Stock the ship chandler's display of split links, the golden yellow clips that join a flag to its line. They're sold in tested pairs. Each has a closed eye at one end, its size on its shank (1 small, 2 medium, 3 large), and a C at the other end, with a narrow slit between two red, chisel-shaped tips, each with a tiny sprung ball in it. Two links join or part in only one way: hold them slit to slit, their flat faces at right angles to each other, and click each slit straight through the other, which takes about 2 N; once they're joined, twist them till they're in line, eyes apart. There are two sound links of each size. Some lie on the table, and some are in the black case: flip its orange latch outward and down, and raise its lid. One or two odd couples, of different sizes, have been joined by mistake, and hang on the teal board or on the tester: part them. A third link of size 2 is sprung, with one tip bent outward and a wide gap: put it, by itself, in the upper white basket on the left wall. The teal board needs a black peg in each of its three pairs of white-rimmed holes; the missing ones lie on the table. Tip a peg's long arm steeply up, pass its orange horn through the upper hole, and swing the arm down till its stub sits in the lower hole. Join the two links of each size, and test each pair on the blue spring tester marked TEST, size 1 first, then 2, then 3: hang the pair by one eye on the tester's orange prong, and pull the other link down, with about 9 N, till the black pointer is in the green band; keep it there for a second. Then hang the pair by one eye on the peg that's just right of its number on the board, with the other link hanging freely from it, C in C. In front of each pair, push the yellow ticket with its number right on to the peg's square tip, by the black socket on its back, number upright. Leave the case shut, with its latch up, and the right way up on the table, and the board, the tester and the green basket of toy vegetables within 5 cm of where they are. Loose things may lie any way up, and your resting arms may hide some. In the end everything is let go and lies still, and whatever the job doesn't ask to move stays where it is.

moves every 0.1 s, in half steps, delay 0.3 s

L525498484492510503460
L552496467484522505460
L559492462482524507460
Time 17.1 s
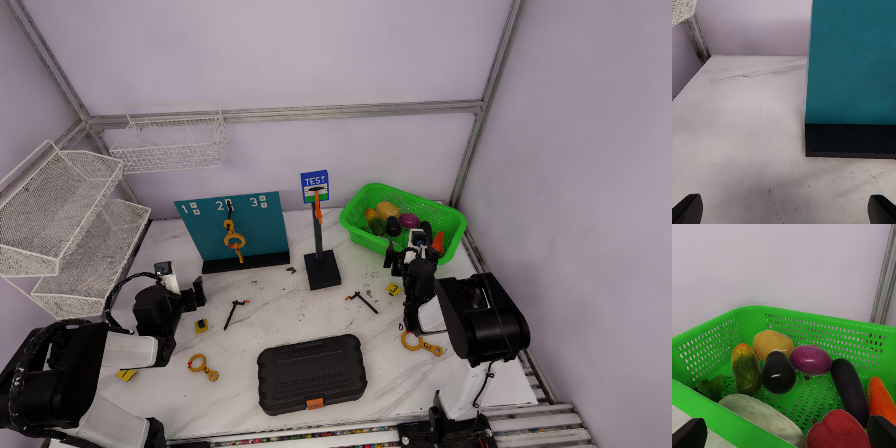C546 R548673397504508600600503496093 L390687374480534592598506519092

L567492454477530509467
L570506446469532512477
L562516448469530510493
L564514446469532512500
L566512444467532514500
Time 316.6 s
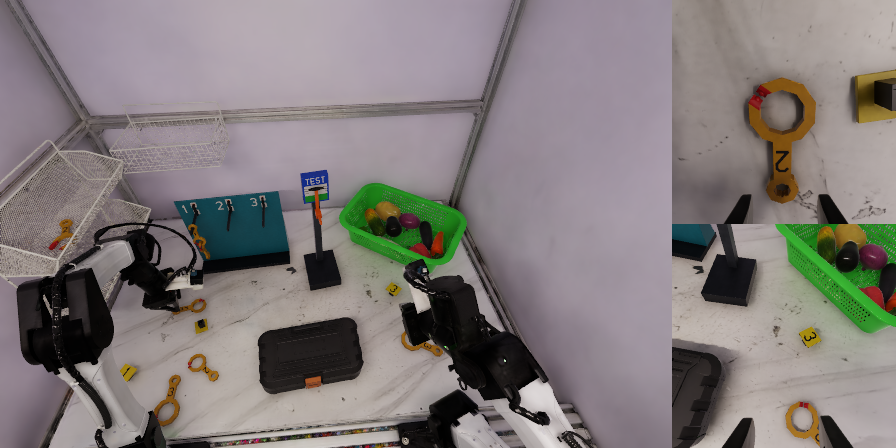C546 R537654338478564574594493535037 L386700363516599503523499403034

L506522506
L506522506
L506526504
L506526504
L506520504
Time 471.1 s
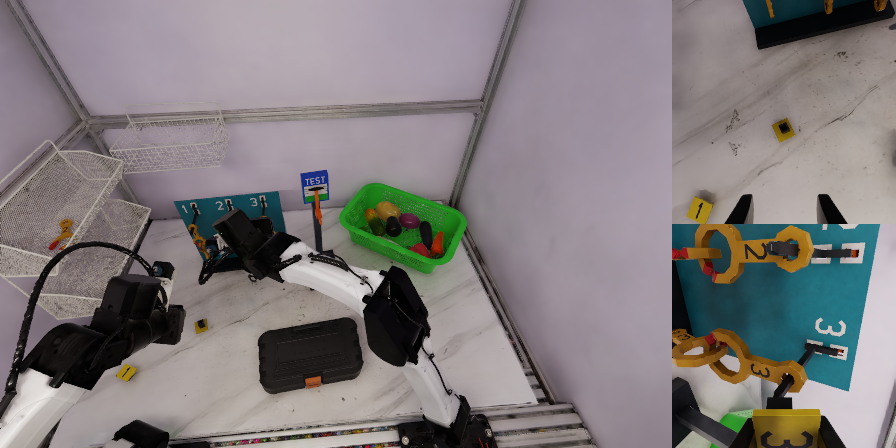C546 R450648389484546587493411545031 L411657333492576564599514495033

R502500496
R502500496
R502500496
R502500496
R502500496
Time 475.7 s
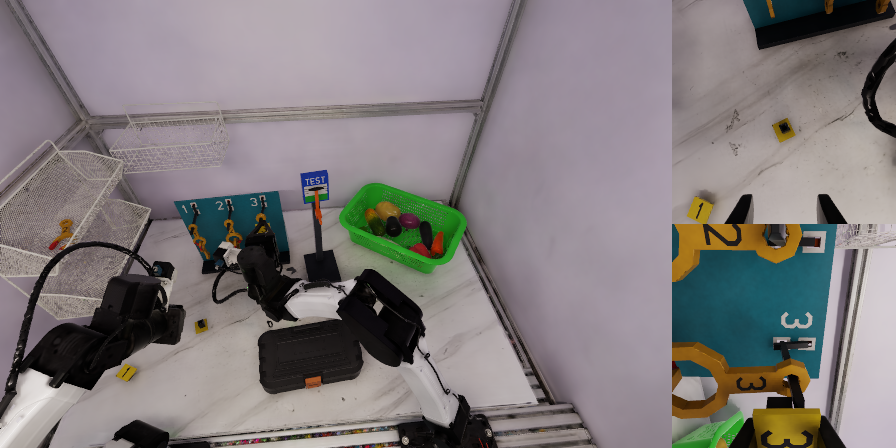C546 R451650392487502599499400502031 L410657333492576564599514495033

hold
hold
R498500504500498500490
R495500508502496500490
R493500512502492500490
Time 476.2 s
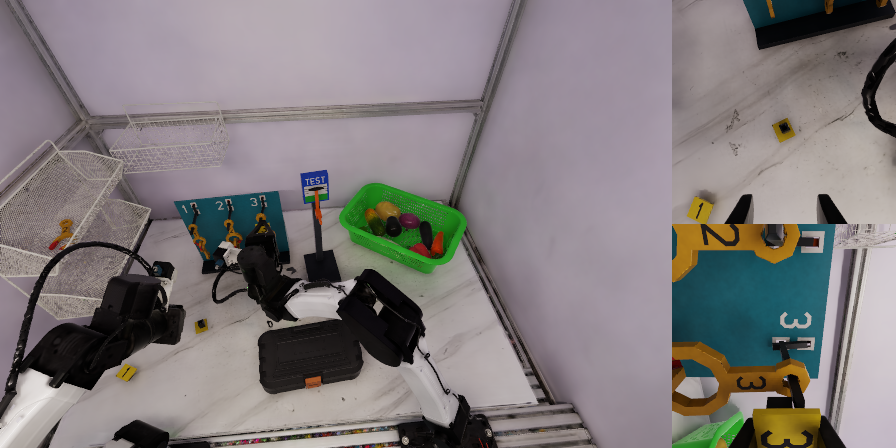C546 R451650392487502599499400502031 L410657333492576564599514495033

R493500516504490502490
R495504514502492500490
R499504512
R503506512
R505506512
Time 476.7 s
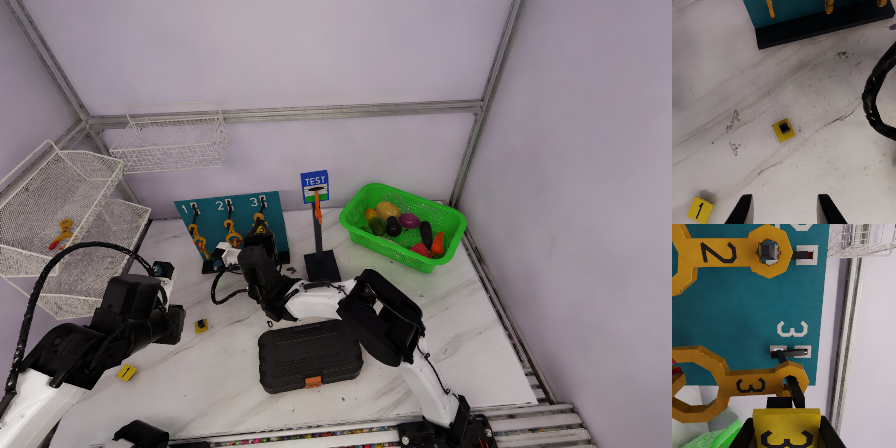C546 R449650392483501599500400501031 L410657333492576564599514495033

R507506512
R507506512
R507504511
R506502506
hold
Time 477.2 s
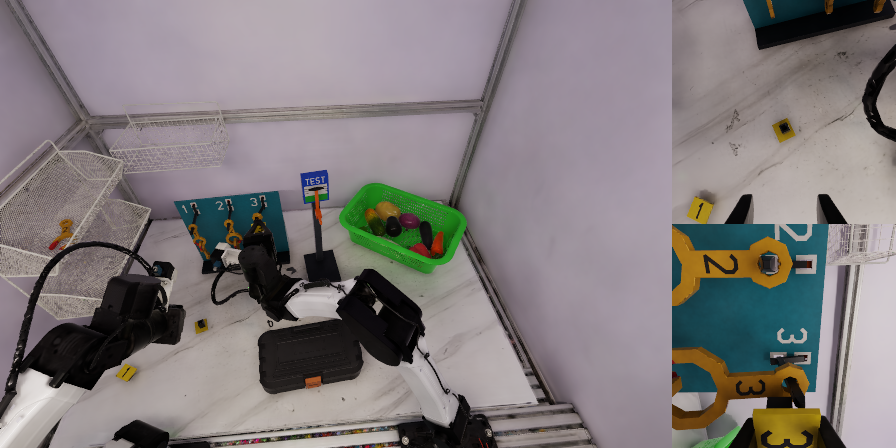C546 R448650393481501598500400501031 L410657333492576564599514495033

hold
hold
hold
hold
hold
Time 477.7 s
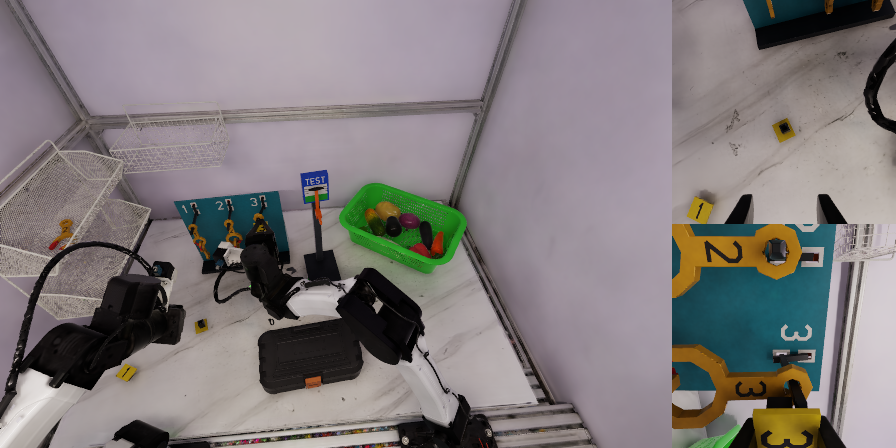C546 R449651394482501598499400501031 L410657333492576564599514495033

hold
hold
hold
hold
hold
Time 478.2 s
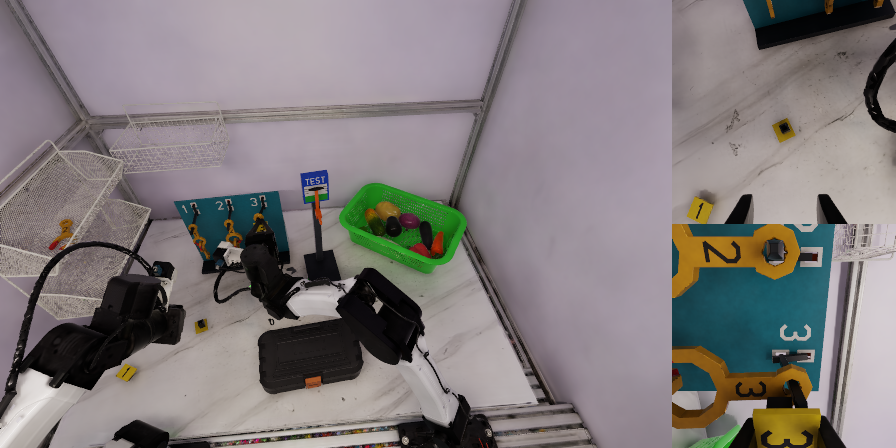C546 R449650394482500598499400500031 L410657333492576564599514495033

hold
hold
hold
hold
hold
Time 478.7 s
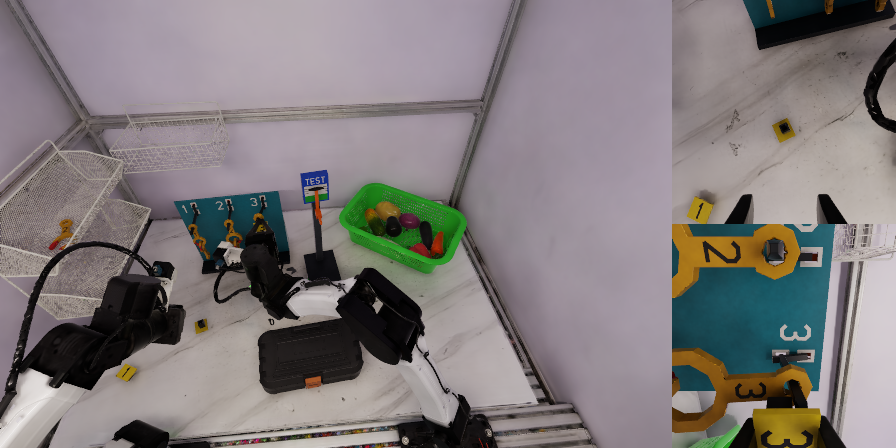C546 R449650394482500598499400500031 L410657333492576564599514495033

hold
hold
hold
hold
hold
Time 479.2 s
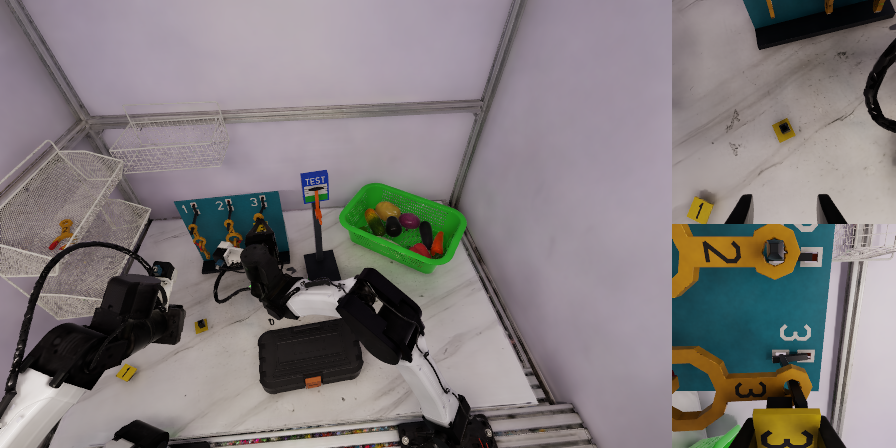C546 R449650394482501598499400500031 L410657333492576564599514495033

hold
hold
hold
hold
hold
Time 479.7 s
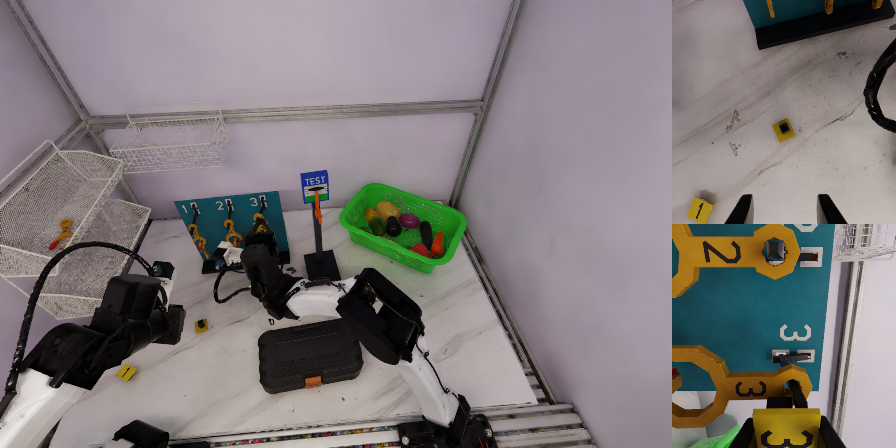C546 R449650394482501598499400500031 L410657333492576564599514495033

hold
hold
hold
hold
hold
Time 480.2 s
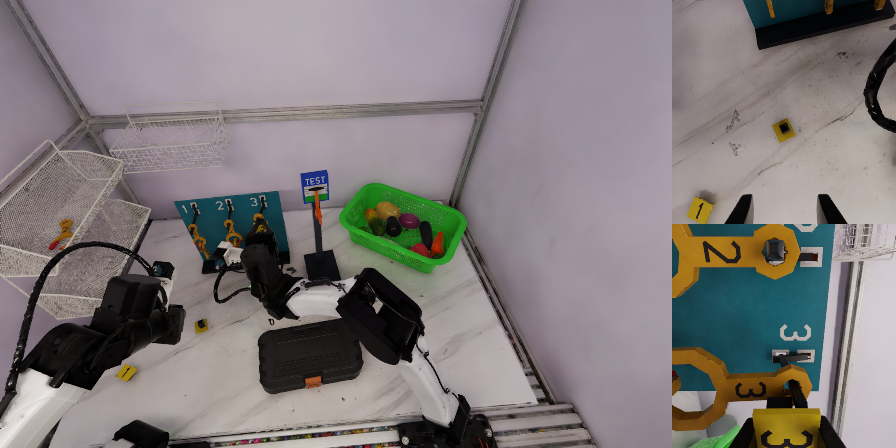C546 R449650394482501598499400500031 L410657333492576564599514495033

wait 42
R504506500
R506510498
R504514494
R501512490
R501508488
R503512488
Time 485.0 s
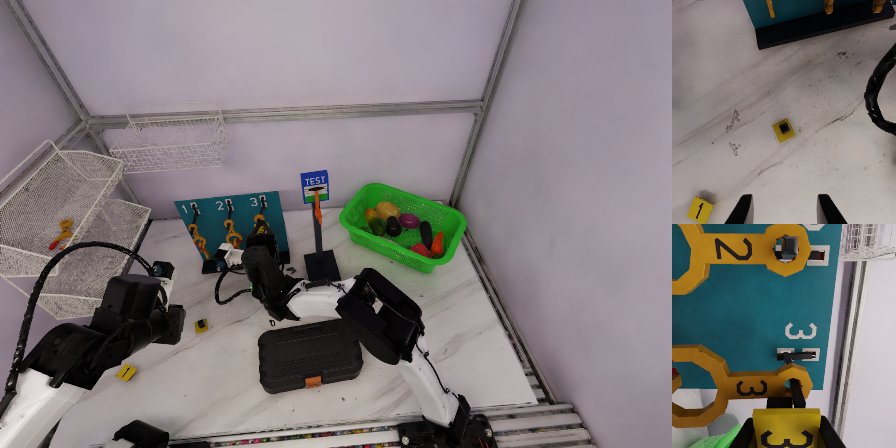C546 R450652393482501598499400501031 L410657333492576564599514495033

R501510480
R500508474
R500504472
R500496472
R504490476
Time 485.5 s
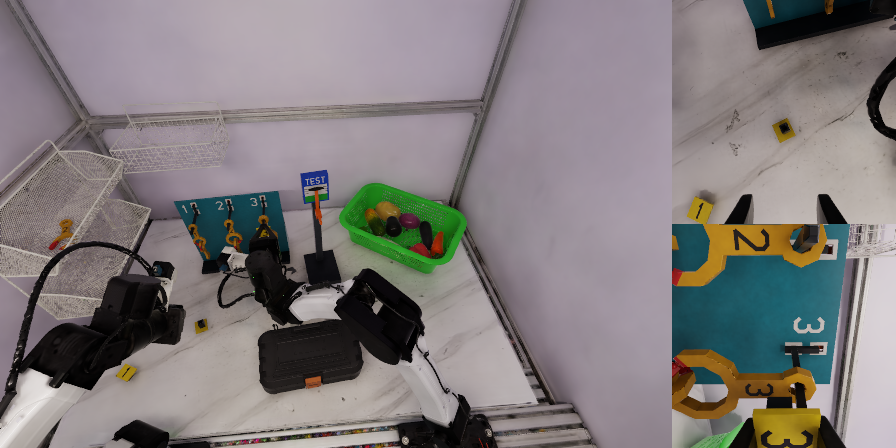C546 R451654392482500598500400500031 L410657333492576564599514495033

R506484476500500500490
R508480474
R508474476
R505470480
R505470486
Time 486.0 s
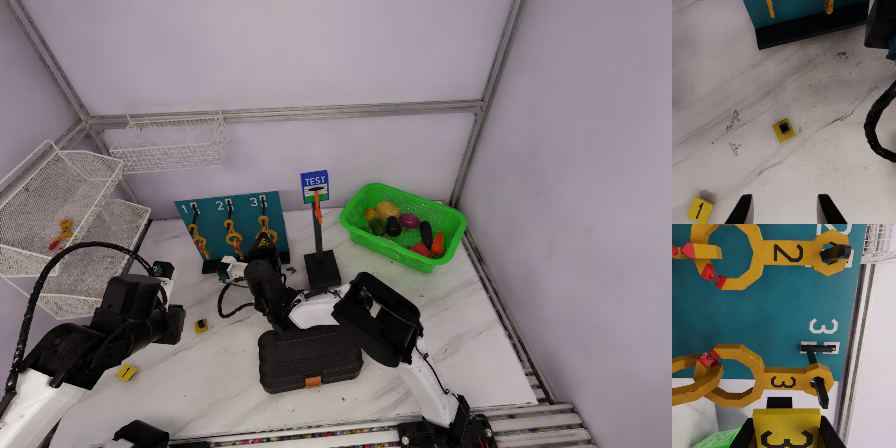C546 R450658389481502598498400501031 L410657333492576564599514495033

R505474490
R505476490
R505476490
R505480492
R502488496
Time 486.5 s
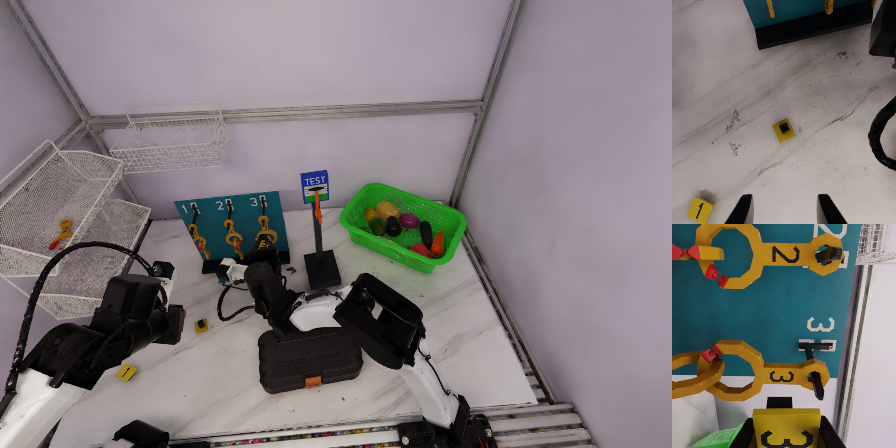C546 R451657387480502598498400501031 L410657333492576564599514495033

hold
R500512500
R498512500
R498510500
R498508500
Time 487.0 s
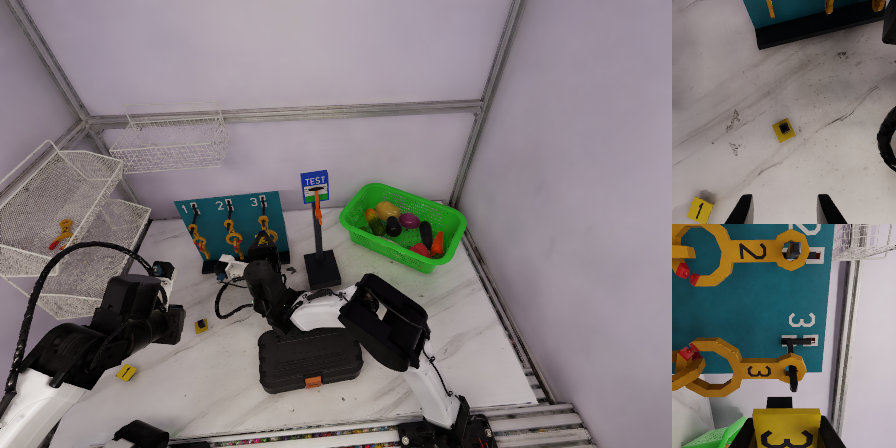C546 R451653386481500598500400500031 L410657333492576564599514495033

R498506500
R498504500
R498504500
hold
hold
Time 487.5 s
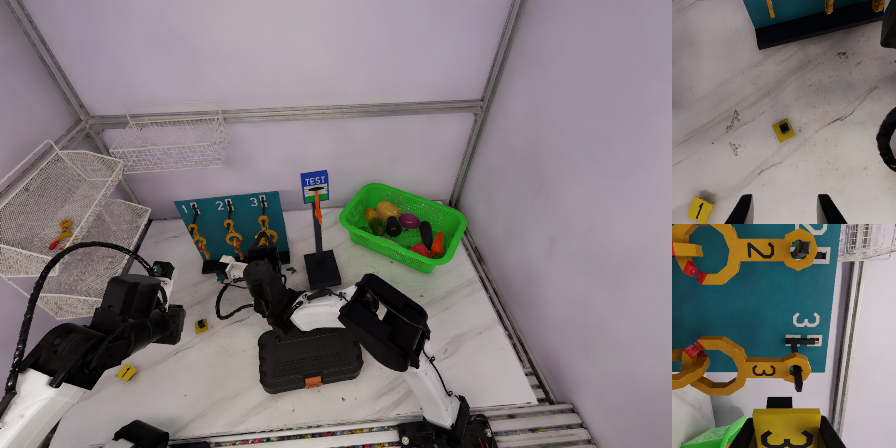C546 R451654386481501598499400500031 L410657333492576564599514495033

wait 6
R505488508486502497490
R511474515472504496490
R511454517460504497490
R511424515456504503490
R511420511454502505490
R517442509448502499490
R520480507450502493490
R522504507455502489490
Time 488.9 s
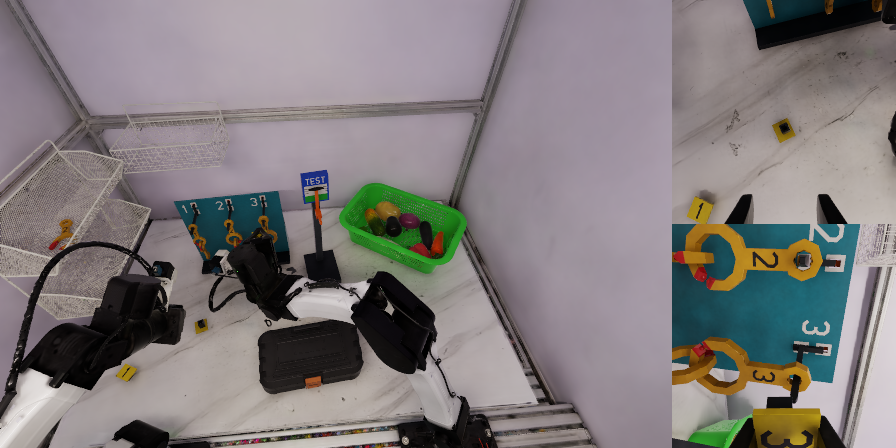C546 R449649387481518597495402518031 L410657333492576564599514495033

R515538509465502490490
R511562513473500488490
R507568514481502489490
R505546516488502495490
R503526514492502499490
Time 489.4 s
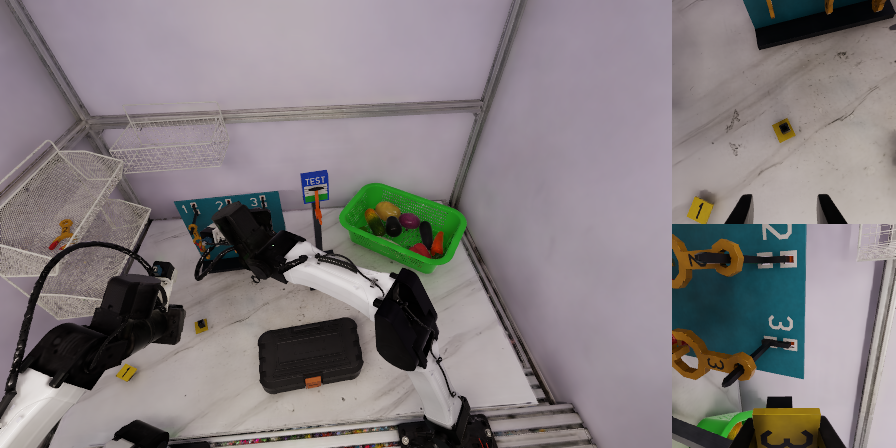C546 R450638388481538591496407537031 L410657333492576564599514495033

R503514514
R505510514
R505508514
R505508514
R503506512
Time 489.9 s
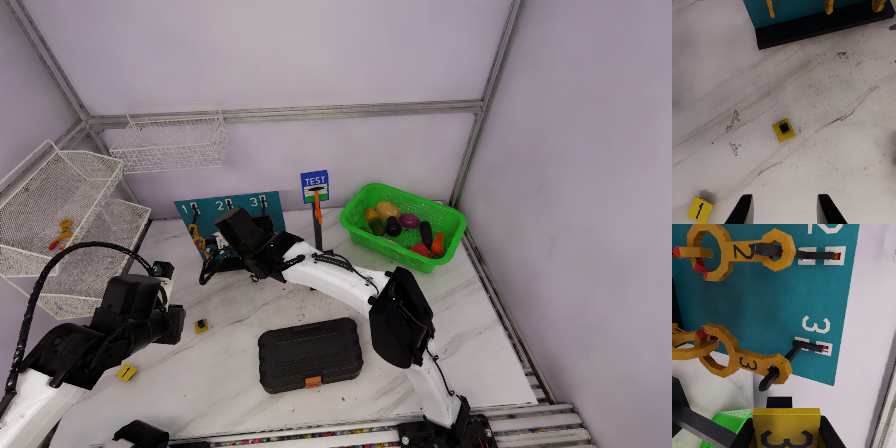C546 R451644388482544588491410543031 L410657333492576564599514495033

R499502508
R498498504
R498494500
hold
hold
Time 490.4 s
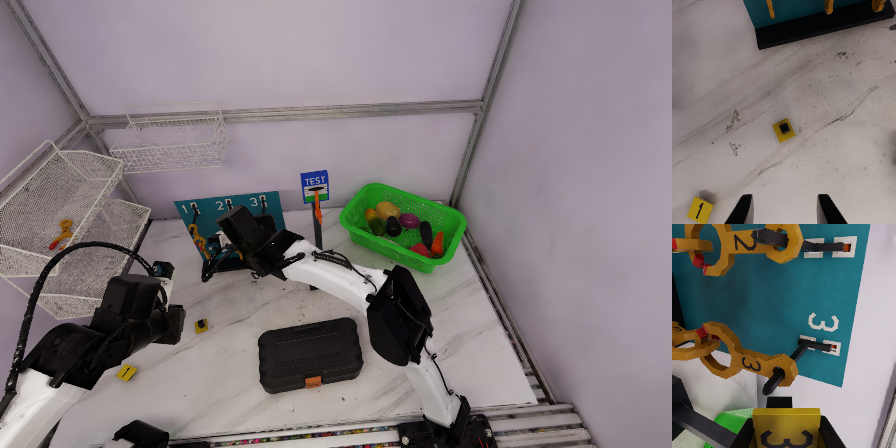C546 R452646390484545588492411544031 L410657333492576564599514495033

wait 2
R502496500502502500490
R500508502500502498490
R498518504
R498520504500502496490
R496526504498502494490
R496526504
R498526504
R498522502498502496490
R500516502
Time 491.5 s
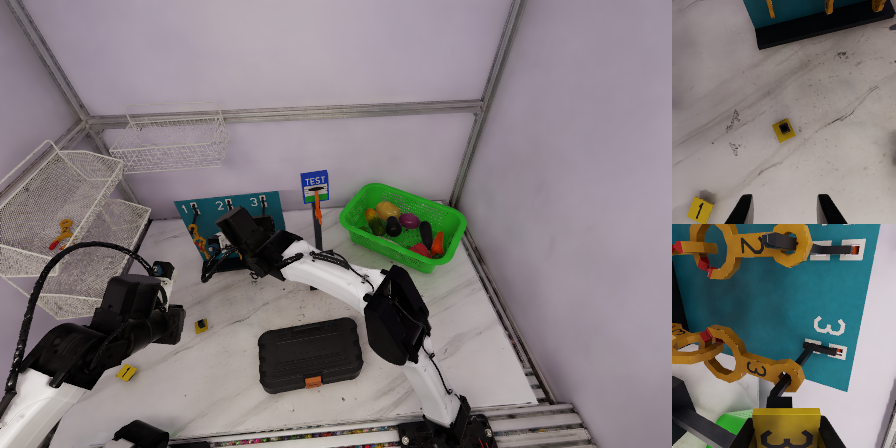C546 R451648390484546587492411545031 L410657333492576564599514495033

R500516502
R500514502512502499490
R500512500526502500490
R502512500538502500490
R506512498540502499490
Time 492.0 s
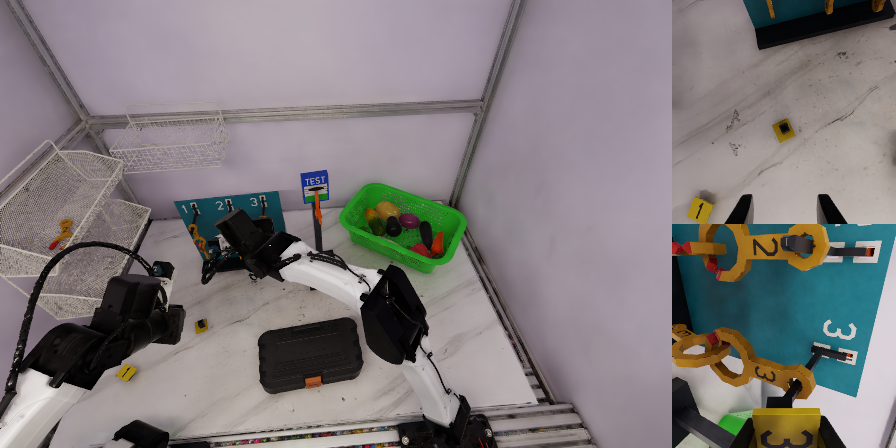C546 R451650391484547587491412546031 L410657333492576564599514495033

R504508496542500499490
R502506496542500497490
R504502496542500497490
R502498498542502497490
R500498498532502498490
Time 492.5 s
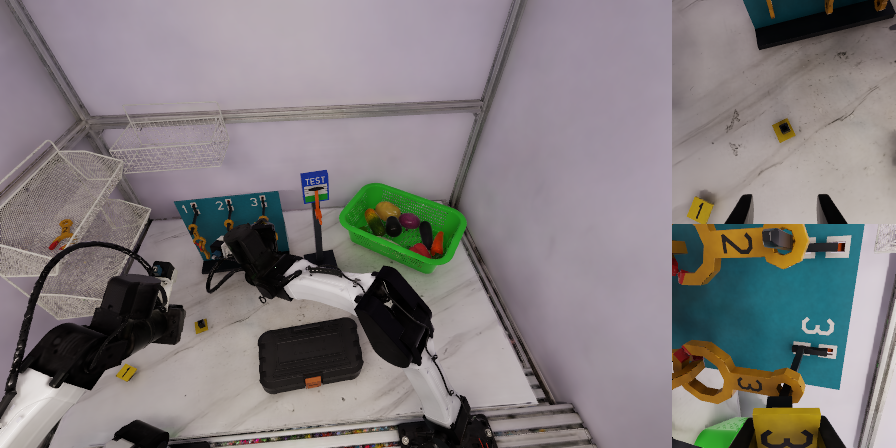C546 R450650393484524596497403524031 L410657333492576564599514495033

R500498496522502499490
R503496492512502499490
R505498490508502501490
R505500490506502500490
R503504490
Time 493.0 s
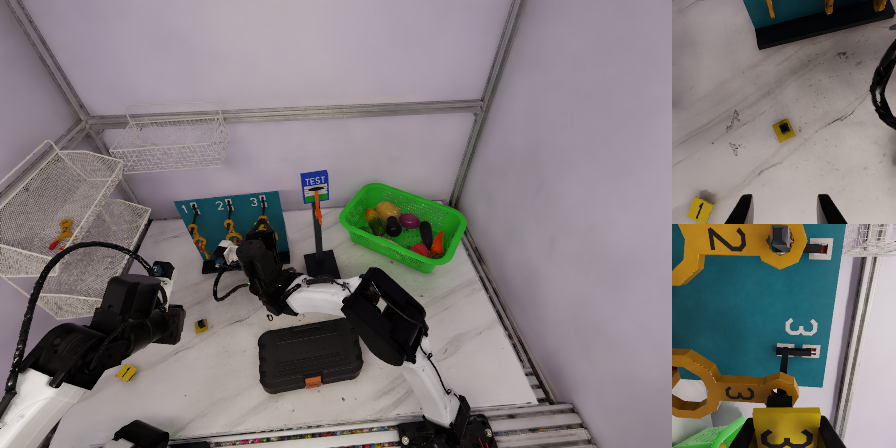C546 R450650394484506599496400506031 L410657333492576564599514495033

R501502492
R498500494
R498500496
hold
hold
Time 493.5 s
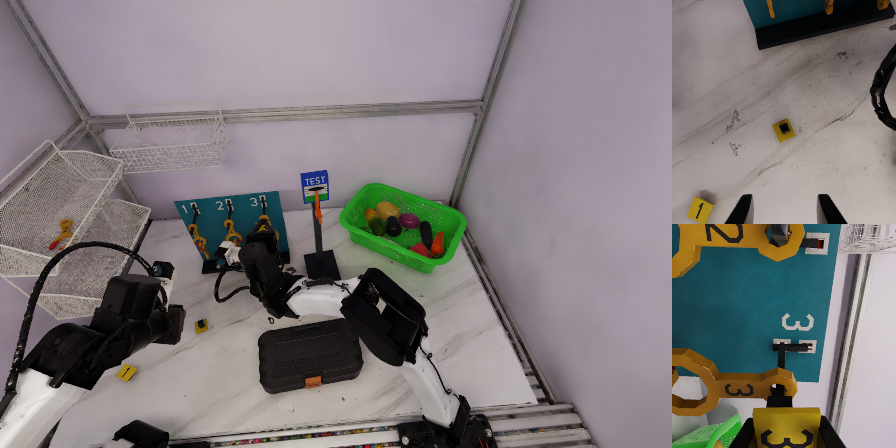C546 R451650393485504599496400503031 L410657333492576564599514495033

hold
hold
hold
hold
R498502504498498502490
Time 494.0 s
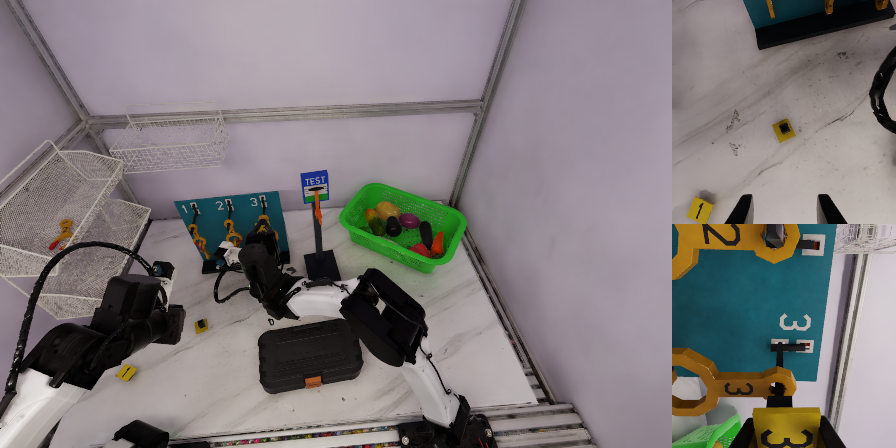C546 R451650393485503599497400502031 L410657333492576564599514495033

R495504508498496502490
R495504510496494504490
R493504514496492506490
R495502514496494506490
R495500512498494504490
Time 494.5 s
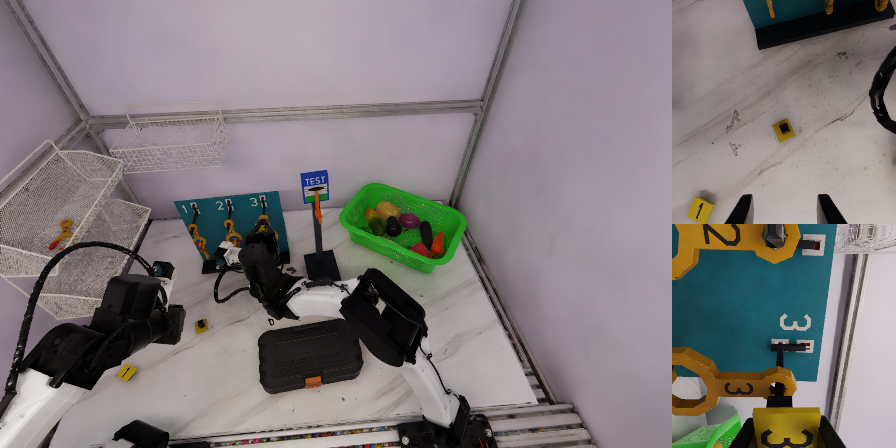C546 R451650393485503599497400502031 L410657333492576564599514495033

R497498510
R499498510
R499498510
R501498512
R501498510
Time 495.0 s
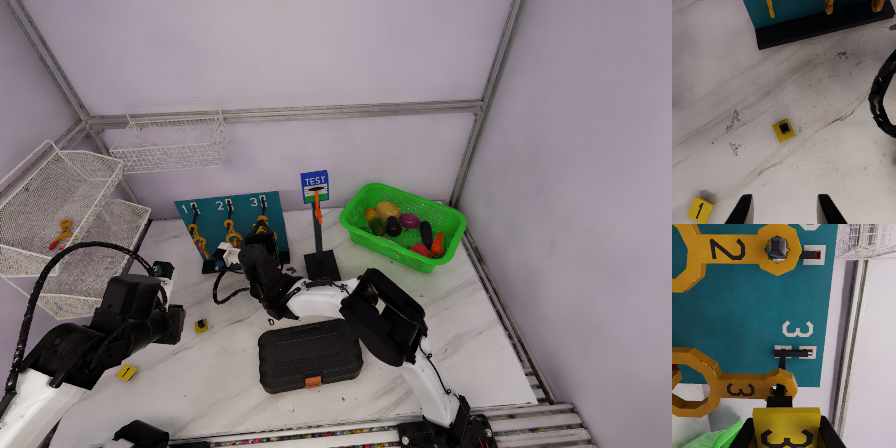C546 R450650392482504598498400503031 L410657333492576564599514495033

R501498508
R500498504
R496496502
R498496502
hold
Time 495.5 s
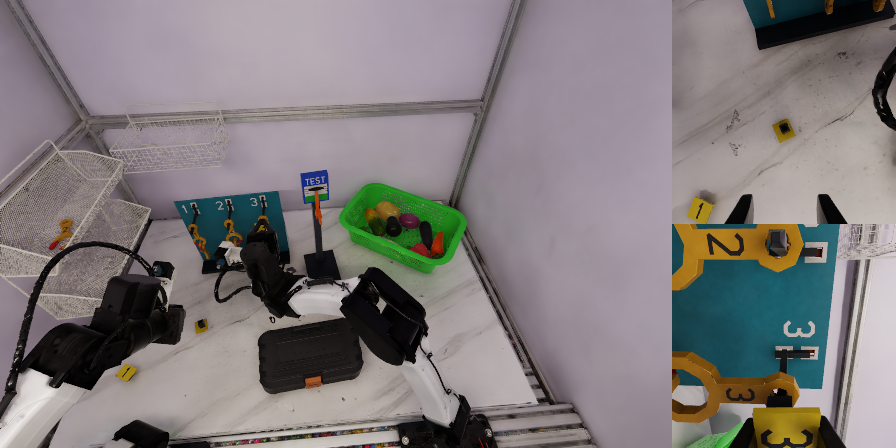C546 R450651394481504598499400504031 L410657333492576564599514495033

hold
hold
hold
hold
hold
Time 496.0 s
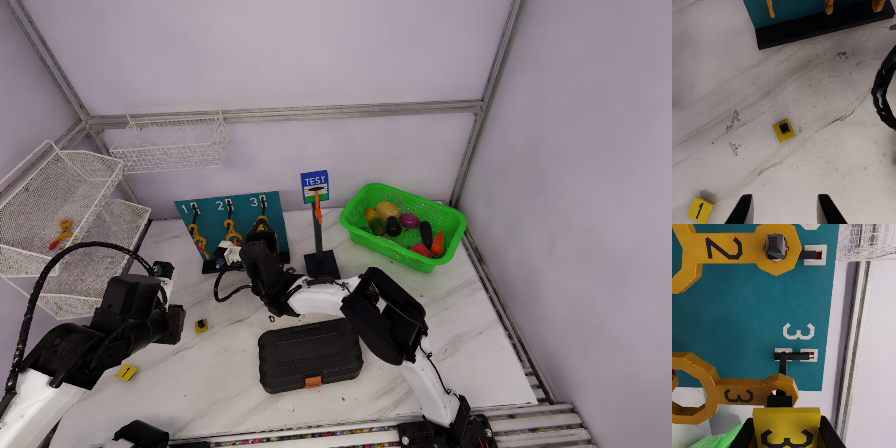C546 R450650394481504598499400504031 L410657333492576564599514495033

hold
hold
hold
hold
hold
hold
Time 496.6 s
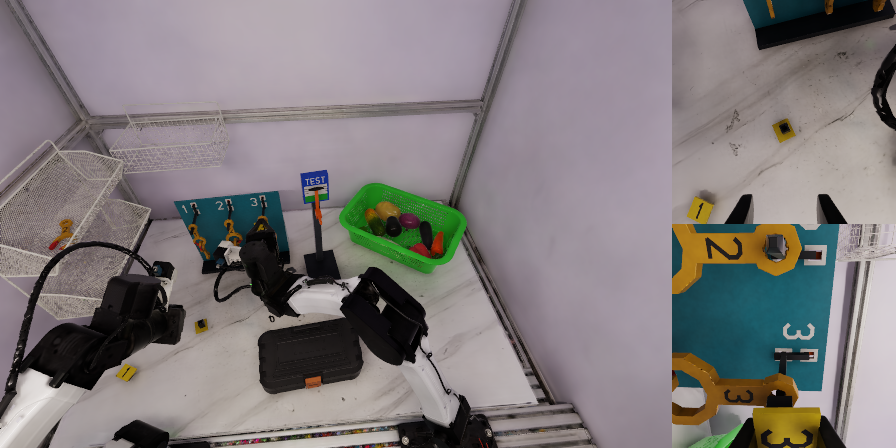C546 R450650394481504598499400504031 L410657333492576564599514495033

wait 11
R500498500500500500518 L496520504486492495520
R500500500500500500518 L493542508473484490520
R502500470500500500517 L493550508467480488511
R504504438 L498546504467482486500
R506508412498496498500 L500534500471484484500
R507500416 L502516496481486487500
R510482439 L500526498475482486500
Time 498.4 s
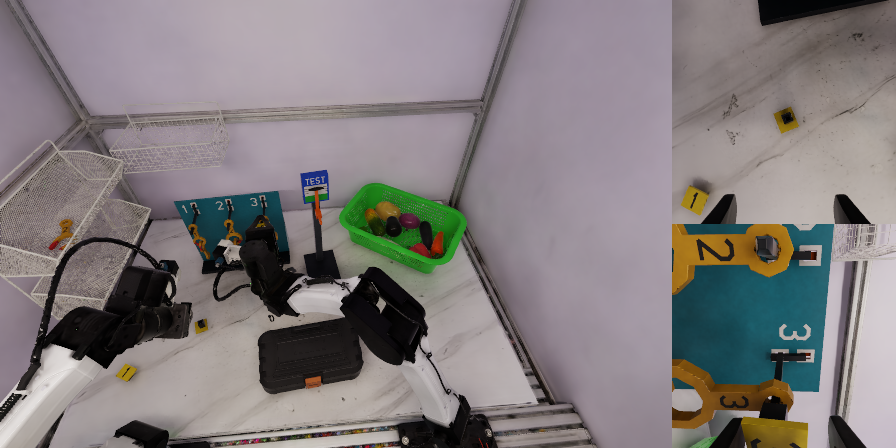C546 R450650394481504598499400504048 L409664335489584553599513501053

R514476467 L500540496467478484500
R519478483 L496552498459472481500
R519480485 L496556496457468479500
R519482485 L498562504459468479500
R517482489 L497562512463470482500
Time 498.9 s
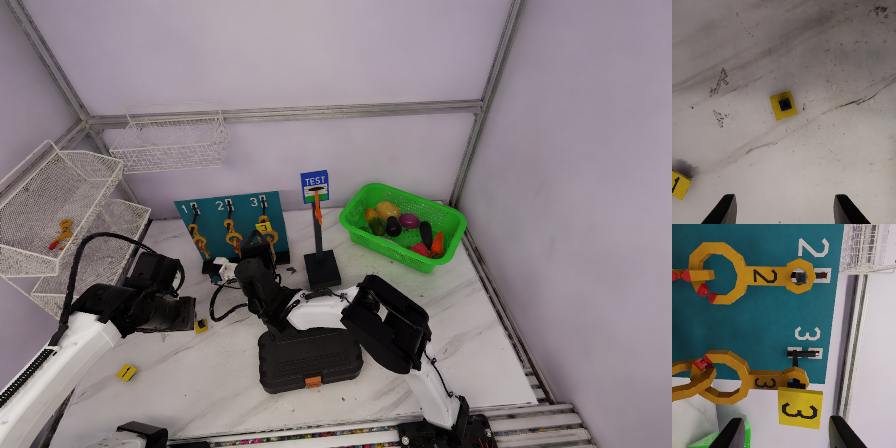C546 R448653384478505597497400505048 L408671337490593537599507510053

R509486491 L499552512469476484500
R502496494 L503544514477480486500
R496504496 L503532516485482487500
R496508496 L503530514487484489500
R494506496 L501526510487486491500
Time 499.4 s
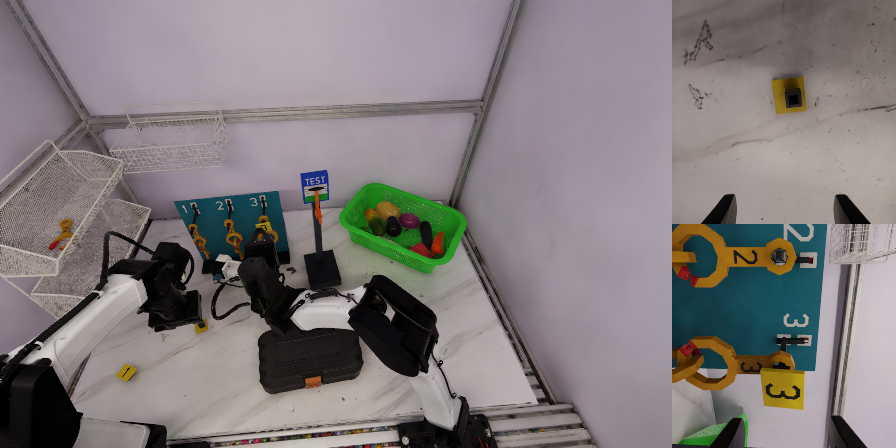C546 R451650383480504598499400504048 L407684340494599512596503526053

R496506498 L502522506486490493500
R498506500 L502518504488490493500
R500504502 L502516500488492493500
R498504502 L502514498488492493500
R498504502 L502514498488492493500
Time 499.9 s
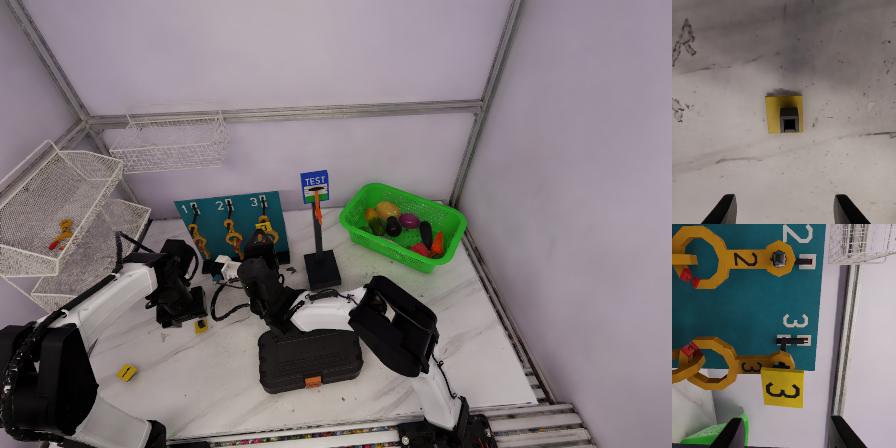C546 R451650382480504598499400504048 L407689345497600506594501533053

R498504502 L502514498488492495500
R500504502 L500510494490492495500
R498504500 L503506490490494495500
R498504500 L501502486492496495500
R500504500 L503502486490496497500
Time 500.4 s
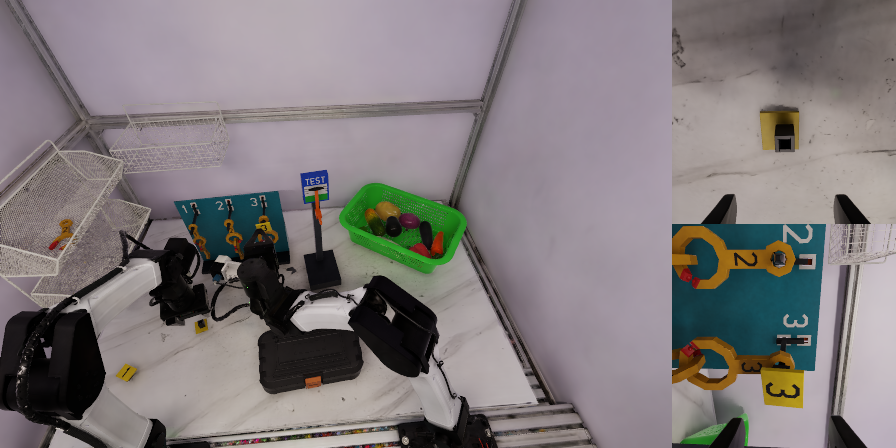C546 R451650382480504598499400504048 L407692348499600504593500535053

R500504500 L501502486490496497500
R500504500 L501502486490496497500
R498504500 L501502484492496497500
R498504500 L501500484492498497500
L501500488
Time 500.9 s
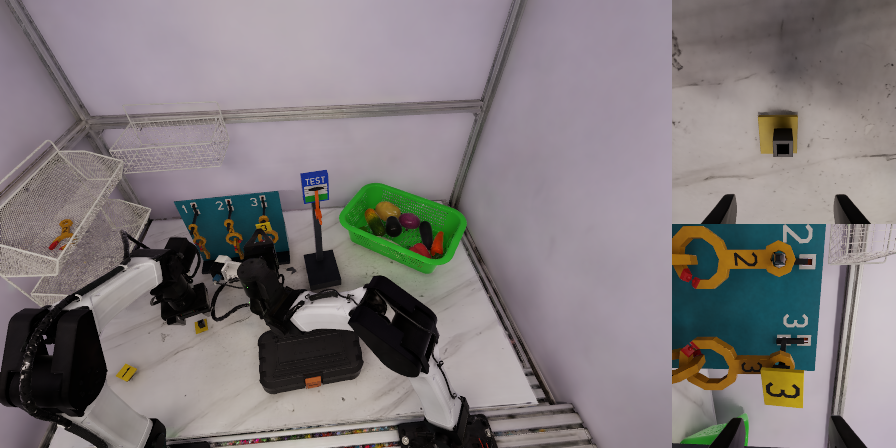C546 R451650382480504598499400504048 L407693348499600503593499537053

L501500492
hold
hold
hold
hold
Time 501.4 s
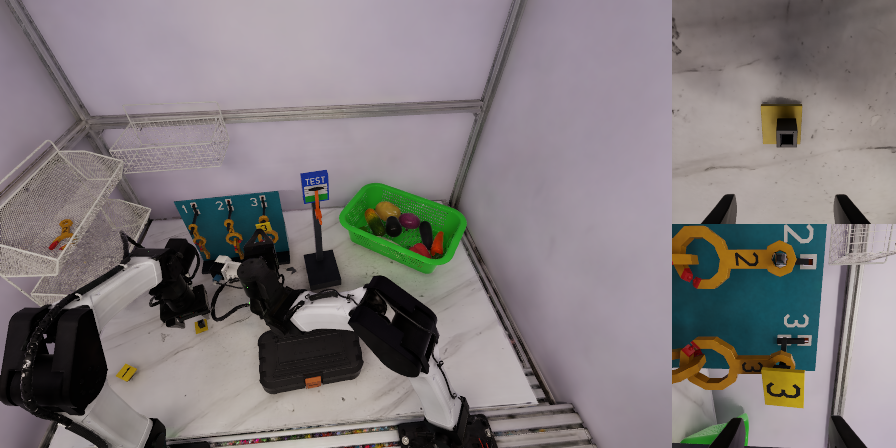C546 R451650382480504598499400504048 L407693346501600500593500538053

L497520510500500502484
L495536518500500502484
L493540520502500502491
L493538522
L493534516
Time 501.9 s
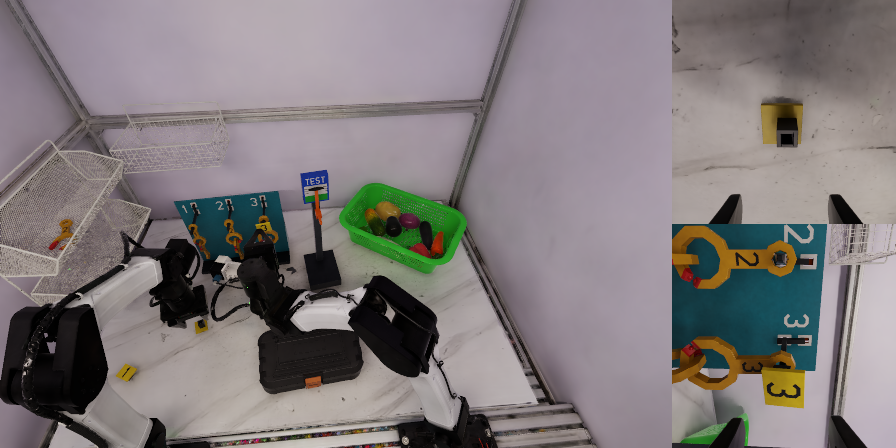C546 R451650382480504598499400504048 L407694346501600498593500538042

L495536510
L494534504
L496530502
L496528500
L496530496
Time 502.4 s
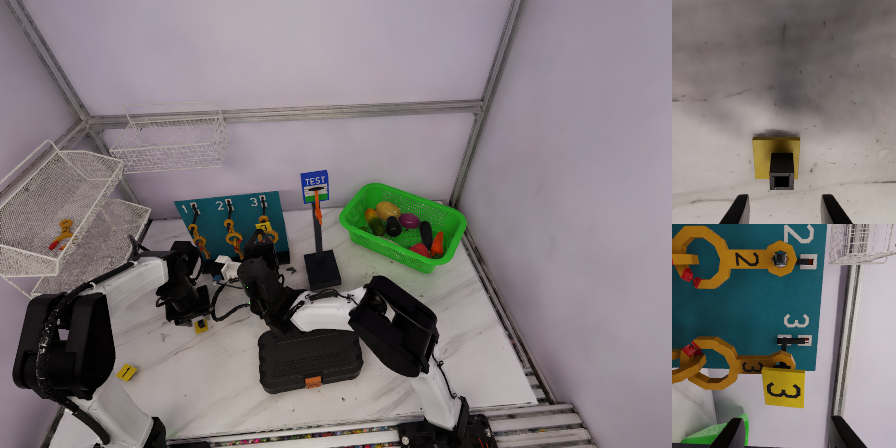C546 R451650382480504598499400504048 L406700350501600499592500539038

L496532494
L496526494
L496520496
L496514496
L496512494
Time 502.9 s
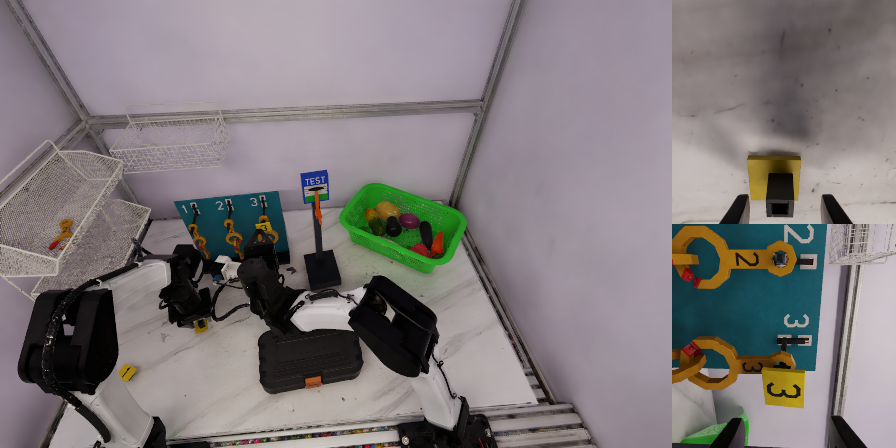C546 R451650382480504598499400504048 L406703350501600500592499539038

L497512492
L497512492
L497510492
L496506498
L496502500
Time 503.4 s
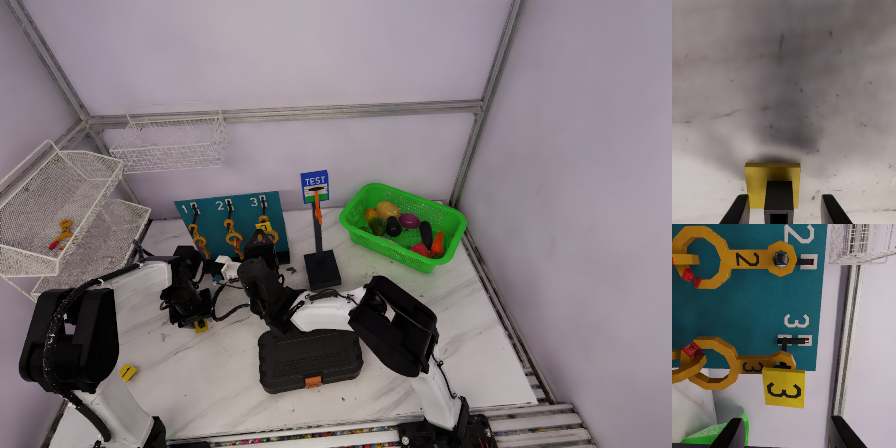C546 R451650382480504598499400504048 L406704350501600500592499539038

hold
hold
hold
R529502490492502505500 L500500498500500500462
R557504480485504511500 L500500498500500500462
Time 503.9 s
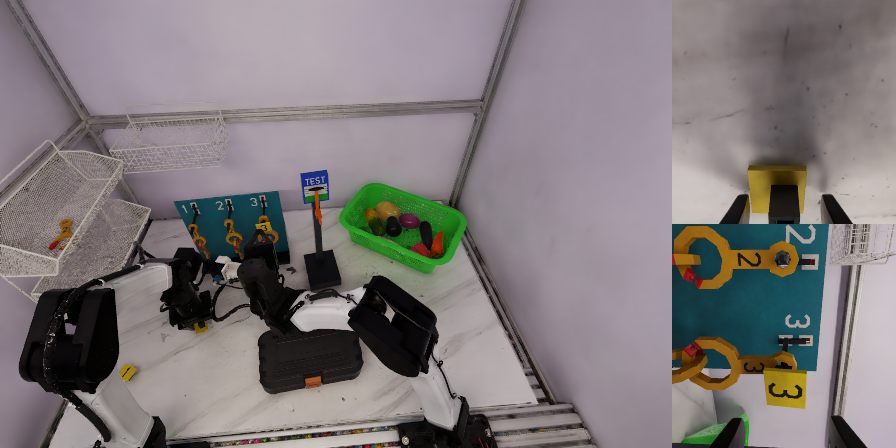C546 R451650382480504598499400504048 L406705350500600500593500538038

R584504469479504515500 L500500498500500500484
R597482464476506523500 L510482501500500500486
R599466464478508529500 L518462501498500500486
R595472464478510529500 L524446502498500500486
R599492464474512524500 L548444507500496502490
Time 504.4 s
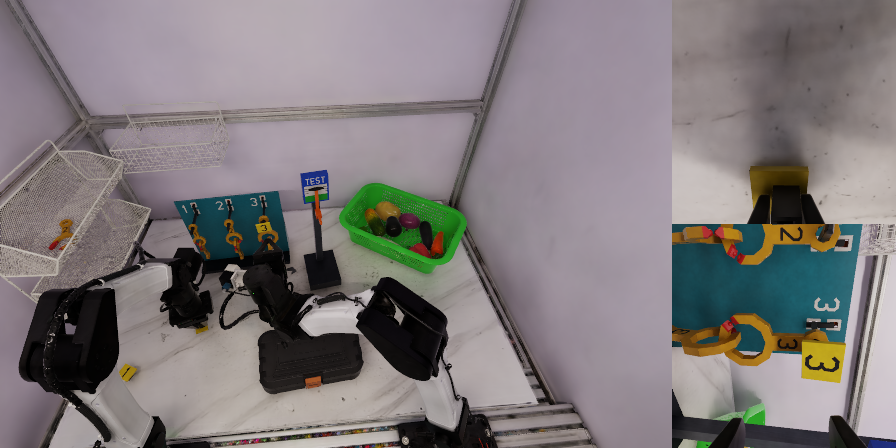C546 R457656379481513597499401513048 L406705350500600500593500538014

R601506464473514520500 L569448511500494504490
R601508464471514518500 L582456507498492504490
R601508464473516518500 L588464508496488506490
R601508464473518518500 L586474508494484506490
R603512463473518518500 L588482504491484507490
